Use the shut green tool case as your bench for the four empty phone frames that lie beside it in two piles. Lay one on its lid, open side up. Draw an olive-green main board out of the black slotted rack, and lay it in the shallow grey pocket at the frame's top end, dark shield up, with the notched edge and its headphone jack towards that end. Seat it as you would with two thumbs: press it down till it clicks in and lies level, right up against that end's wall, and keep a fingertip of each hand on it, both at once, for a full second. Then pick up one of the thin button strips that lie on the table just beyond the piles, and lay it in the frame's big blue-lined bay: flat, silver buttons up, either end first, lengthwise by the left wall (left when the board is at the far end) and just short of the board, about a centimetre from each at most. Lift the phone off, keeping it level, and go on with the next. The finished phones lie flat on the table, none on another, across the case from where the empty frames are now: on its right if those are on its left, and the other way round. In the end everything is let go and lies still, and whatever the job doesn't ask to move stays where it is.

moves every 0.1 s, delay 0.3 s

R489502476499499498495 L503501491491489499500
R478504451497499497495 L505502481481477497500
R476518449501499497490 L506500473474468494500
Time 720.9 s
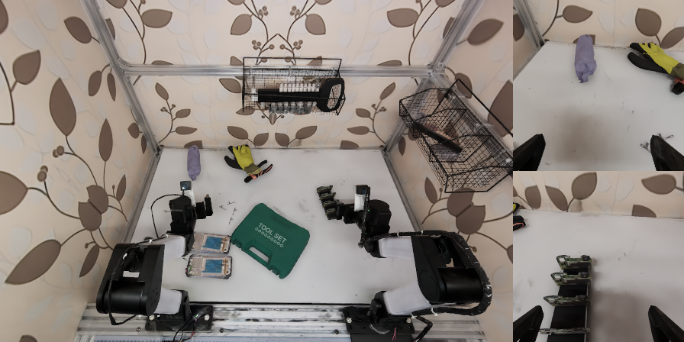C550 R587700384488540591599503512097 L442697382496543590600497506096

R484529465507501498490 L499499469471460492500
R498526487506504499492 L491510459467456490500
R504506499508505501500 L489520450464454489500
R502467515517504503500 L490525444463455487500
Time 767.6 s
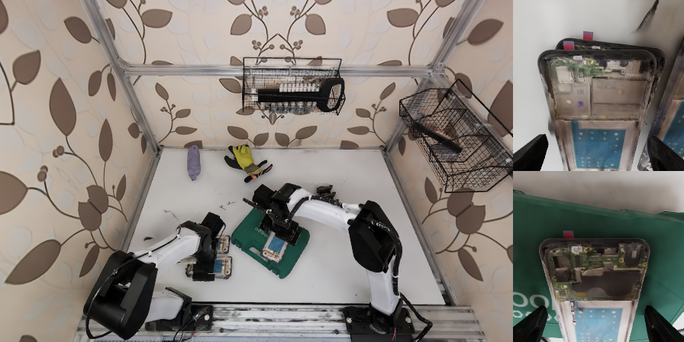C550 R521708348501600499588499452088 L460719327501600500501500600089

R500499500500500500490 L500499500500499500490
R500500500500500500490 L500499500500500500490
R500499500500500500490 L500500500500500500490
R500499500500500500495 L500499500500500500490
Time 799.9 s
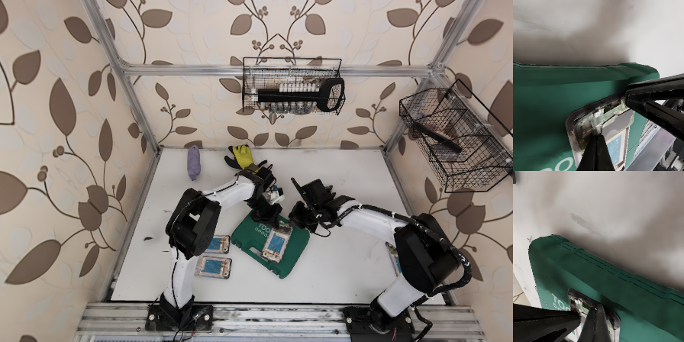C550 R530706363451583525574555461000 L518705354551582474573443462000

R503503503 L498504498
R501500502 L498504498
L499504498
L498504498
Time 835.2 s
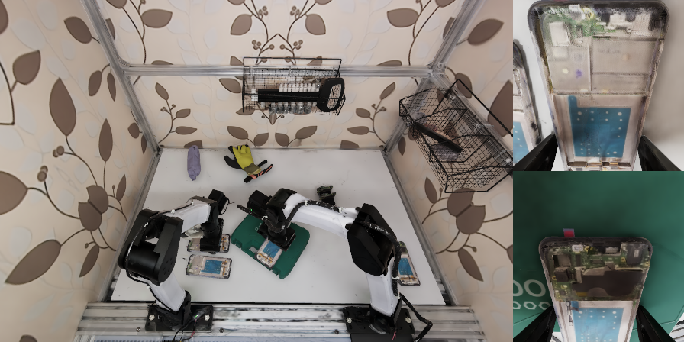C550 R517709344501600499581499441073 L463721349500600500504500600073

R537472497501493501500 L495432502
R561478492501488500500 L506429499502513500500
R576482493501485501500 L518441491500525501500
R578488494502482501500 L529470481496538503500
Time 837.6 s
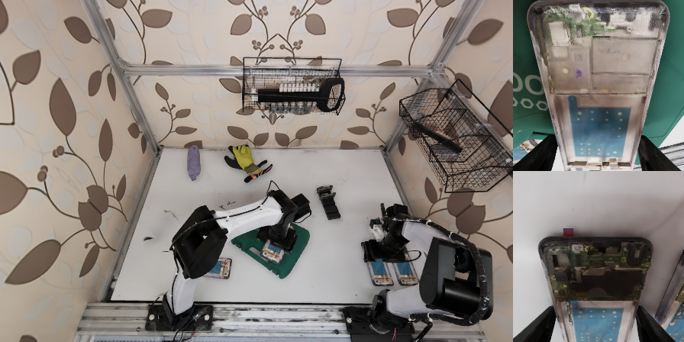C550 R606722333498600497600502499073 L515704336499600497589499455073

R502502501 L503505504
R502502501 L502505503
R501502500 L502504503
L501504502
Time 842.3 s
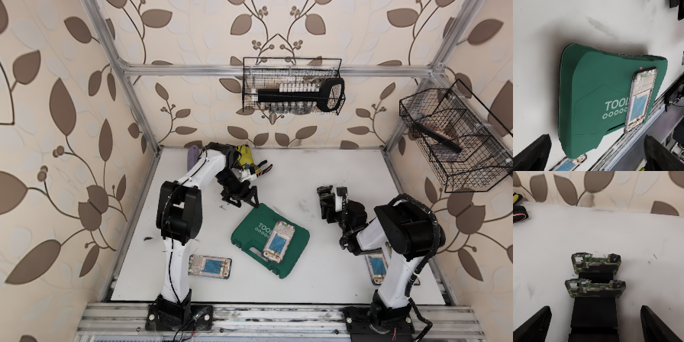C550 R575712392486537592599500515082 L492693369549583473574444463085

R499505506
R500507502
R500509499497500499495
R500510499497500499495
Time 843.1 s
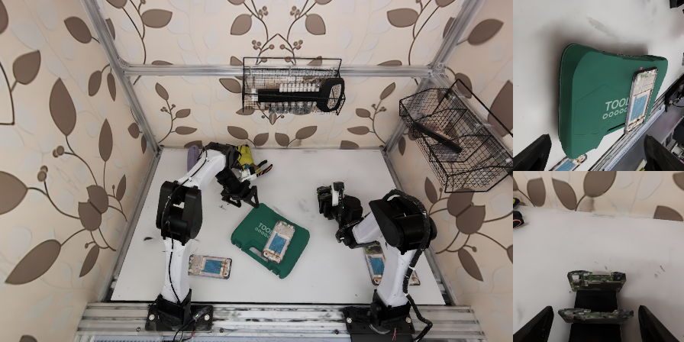C550 R574713398486536592599500515076 L492693370549583473574444463085

R500499500500500500490
R500499500501500500490
R500499500500500500495
R500499500500500500495
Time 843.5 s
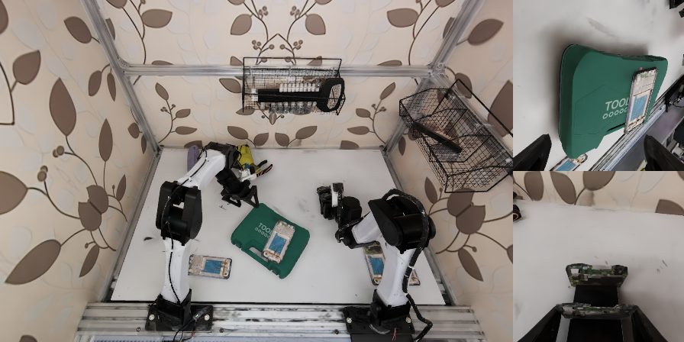C550 R574714398487538592599500515064 L492693370549583473574444462085

R500497499503500500495
R500496498506500501505
R500490498506500501500
R500485498505500501500
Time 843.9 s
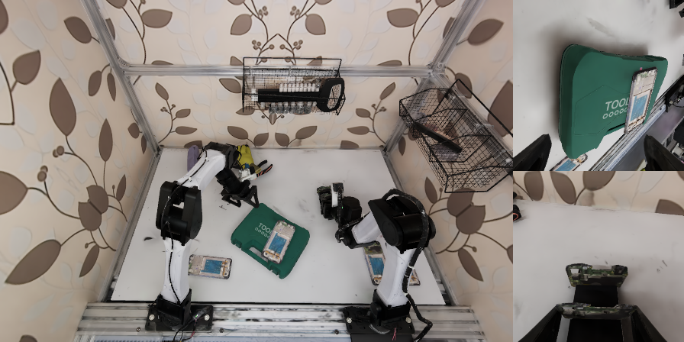C550 R574714398487538592599500515063 L492693370549583473574444462085

R500470497500500500500
R501456496496500499500
R497447491487501498500
R494453487477502497500
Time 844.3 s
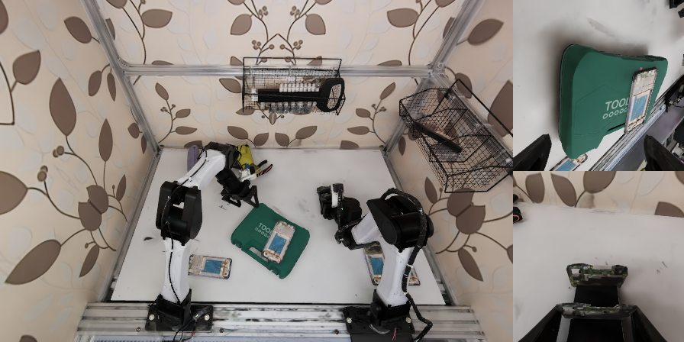C550 R574714398487536592599500515063 L492693370549583473574444462085

R485480477467505496500
R481508465459509495500
R478532455454512495500
R480537450453515495500
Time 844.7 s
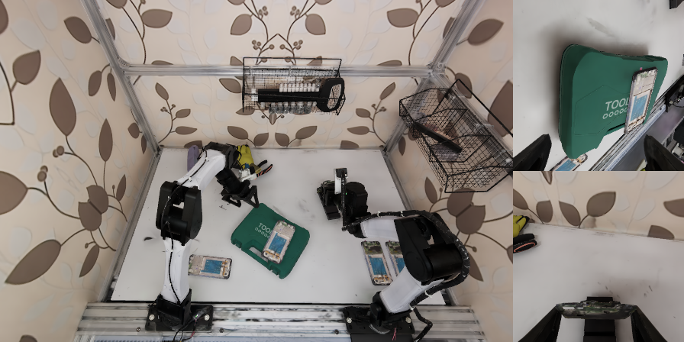C550 R571691399487539591599500514063 L492693370549583473574444462085

R483530451456517496500
R484526453457518496500
R485524451458518497500
R484520450459518497500
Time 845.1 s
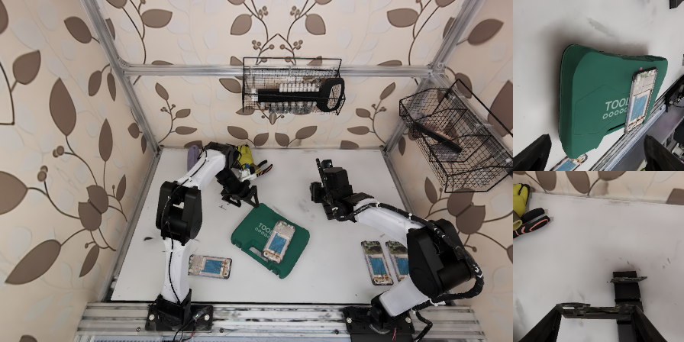C550 R558692392492568572600503509063 L492693370549583473574444462085

R484517449459518499500
R481514448459517501500
R479513447459517503500
R477511445459516504500
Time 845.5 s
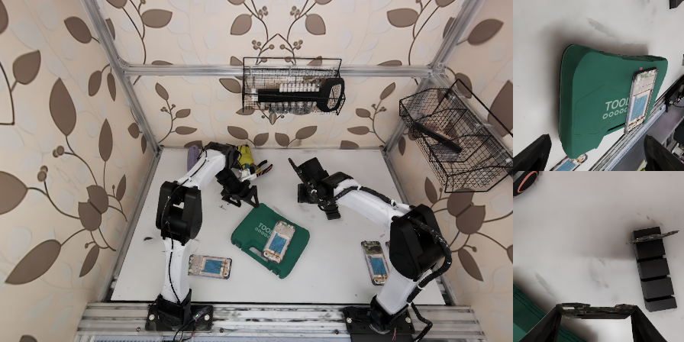C550 R548696384500589545600503494063 L492693370549583473574444462085

R475509444459516505500
R474506445459515506500
R472504446459515508500
R472502446459515509500
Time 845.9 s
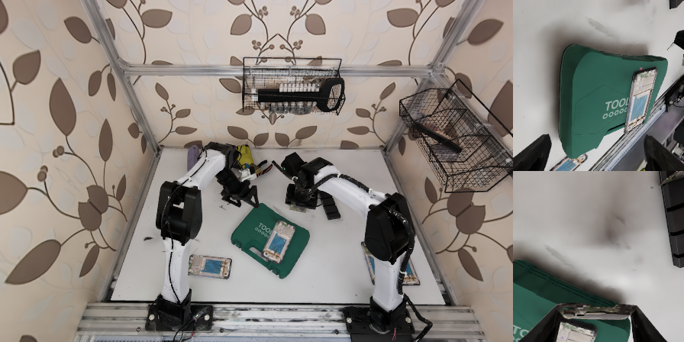C550 R538698375499599514598504479063 L492693370549583473574444462085

R480508453467512507500
R488513461474509504500
R496509471482506502500
R501507478486504500500
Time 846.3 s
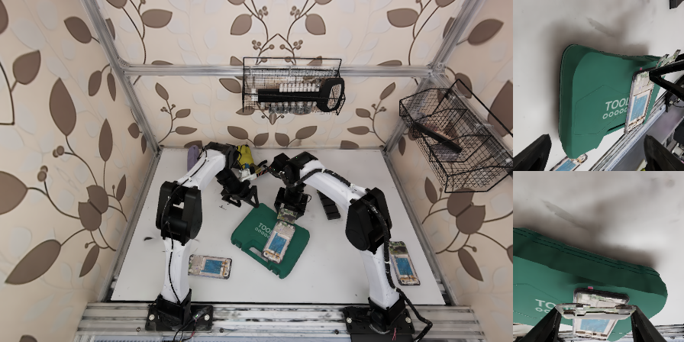C550 R527701365489598484594504466063 L492693370549583473574444462085

R504505482489502499500
R505504484491501498500
R506504485491501497500
R506504485492501497500
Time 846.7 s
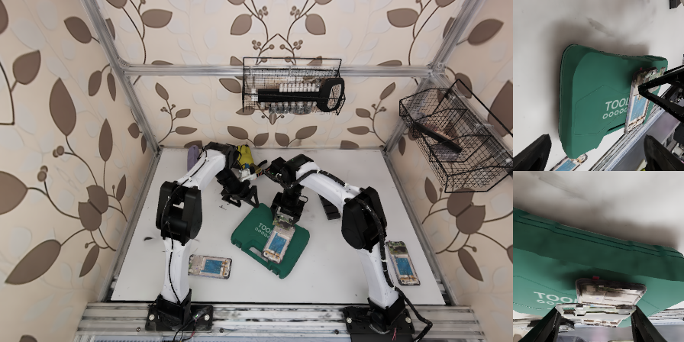C550 R524703360484595473592504460063 L492693370549583473574444462085

R506504487492501497500
R505502490494500498500
R503500494497500499500
R502499498
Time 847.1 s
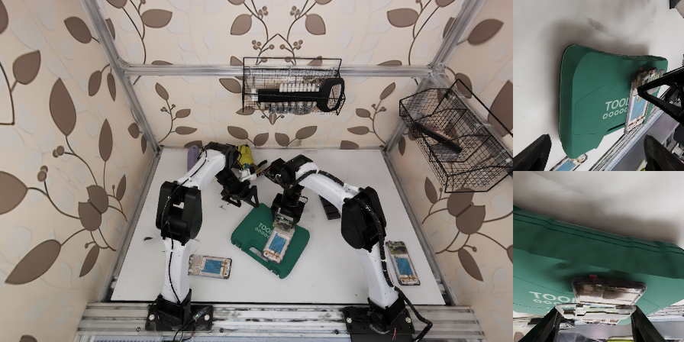C550 R524704359484594470591502459063 L492693370549583473574444462085

hold
R501498501
R500498501
R500498501
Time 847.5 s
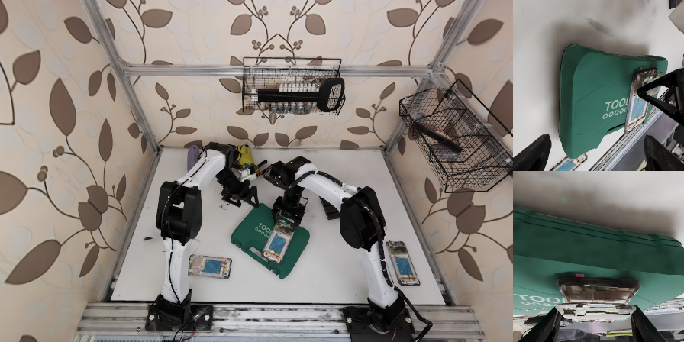C550 R525705356486593466591499459063 L492693370549583473574444462085

R500498502
R500497502
R500497502
R500498501
R500498501
R501499503501501501500
R503499505501503501500
R502501505501503501500
R501502504
R500500504
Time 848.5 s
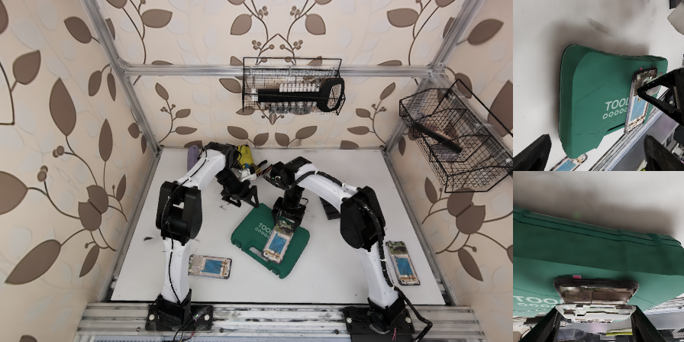C550 R525705356486593465591498459063 L492692370549583473574444462085

R500499504
R499497504
R499497504
R499496504
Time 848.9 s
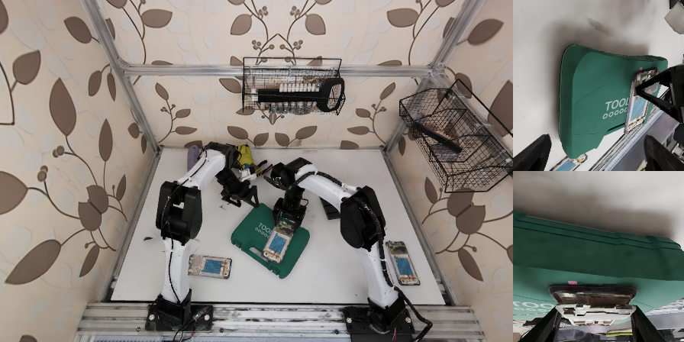C550 R526706356486592464591498459063 L492692370549583473574444462085

R499497504
R499497504
R500497503
R500497502
R500498501
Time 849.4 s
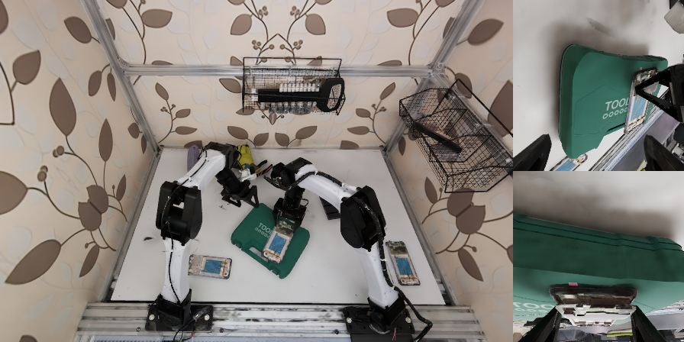C550 R526706356486592465591498458063 L492692370549583473574444462085

hold
hold
hold
hold
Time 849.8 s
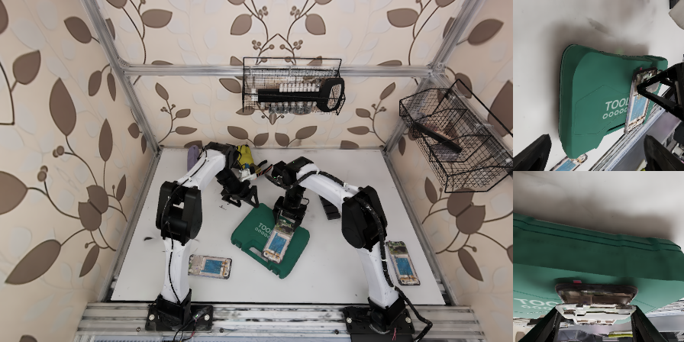C550 R526705357484593466590500457063 L492692370549583473574444462085

R501501500
hold
hold
hold
hold
hold
hold
hold
hold
hold
hold
hold
hold
hold
hold
hold
hold
hold
R500501499
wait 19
R500500500500500500514 L500500500500500500460
R500500500500500500510 L500500500500500500460
R500500500500500500506 L500500500500500500460
L500500500500500500460
L500500500500500500464
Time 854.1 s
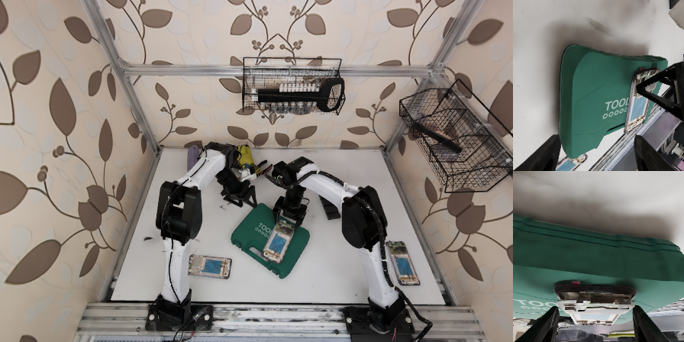C550 R526706357484593466590499457071 L492692370549583473574444462056

L500500500500500500485
hold
hold
hold
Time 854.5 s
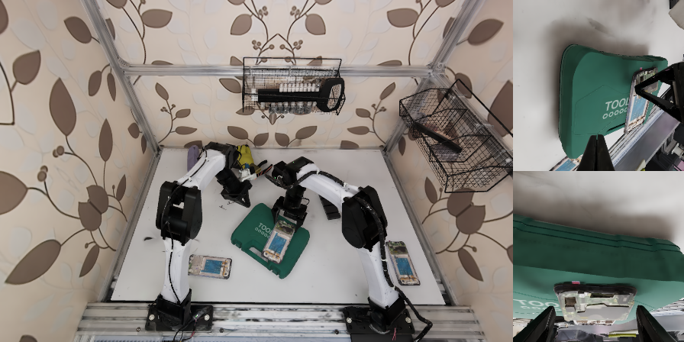C550 R526706357484593466590499457074 L492692370549583473574444462000

R500487500
R500474500
R501476499509501505481
R503483498518502511481
R506492495525503515472 L514503493
R500491506532505519481 L528507486
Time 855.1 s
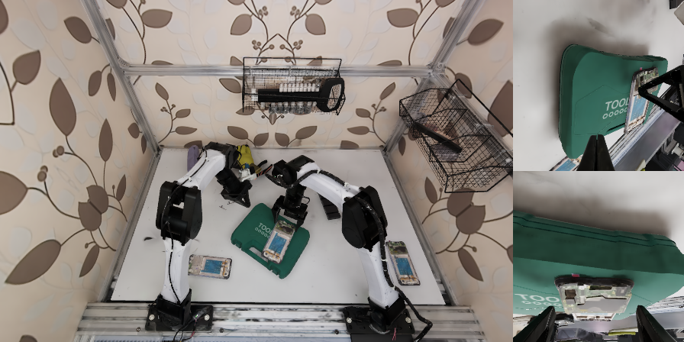C550 R526703357484593466590500457070 L492692370549583473574444462000

R492491518537507521472 L540509479
R490492522538509522481 L546508479501501499500
R490493524538511522471 L545506483
R490490524538512522481 L544507486503498498500
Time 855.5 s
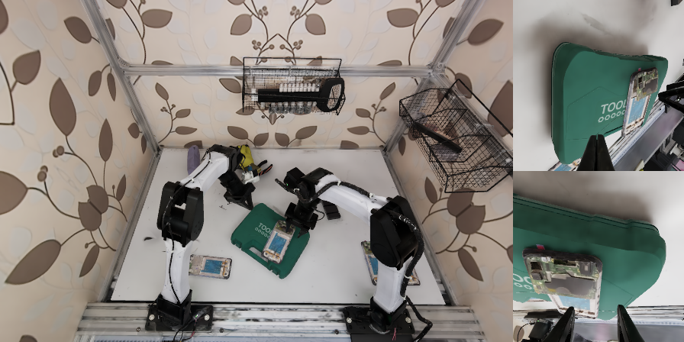C550 R532702349474595481588515456033 L496694366548583471574444463000

R485487528530509518494 L544507486502497498500
R482485530523506513500 L545507486502497498500
R482485531516504509500 L531503493502497498500
R487490523512503506500 L517502500502497498500
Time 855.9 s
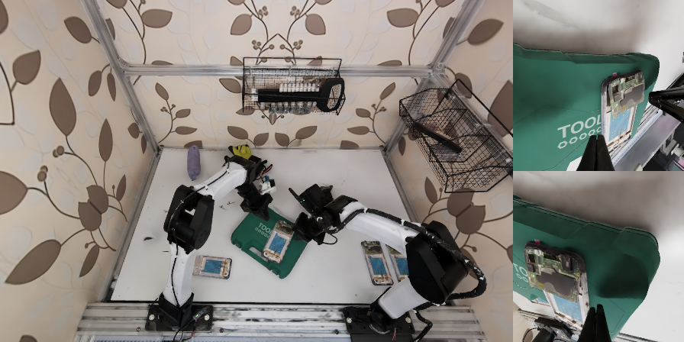C550 R535705346459591508580540456000 L510698358546583470573445460000

R491496516508502504500 L506505505501497499500
R493499513507502502500 L501510506
R493500512506502502500 L501514504
R493502512506502502500 L501518503
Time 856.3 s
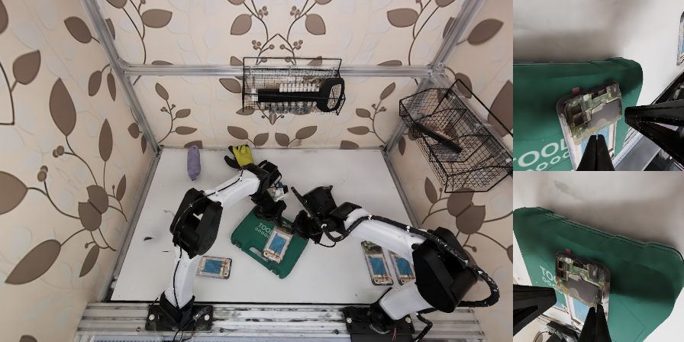C550 R532703351453586520575551458000 L520699353547583470573444460000

R493503511505501501500 L500517503
R493503511505501501500 L499517503
R494504511506501501500 L498517503
R496504510506501502500 L498516503
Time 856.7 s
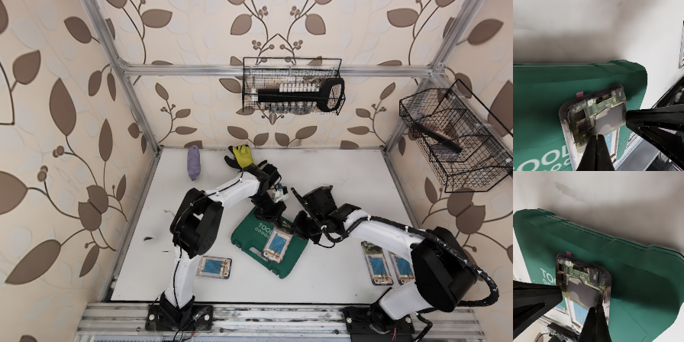C550 R531705351452585521575552458000 L521702353548583471573444461000

R497506508505501501500 L498513503
R498507508505501501500 L498512503
R498505508505501501500 L498510503
R499505507504501500500 L498509504
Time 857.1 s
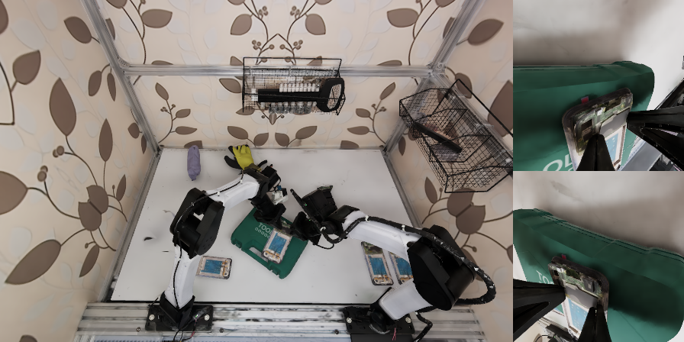C550 R531706352452585521574553459000 L520704353548583471573444461000

R500505505 L498509503
R501505504 L498509503
R501505504 L498508503
R501505504 L498508502
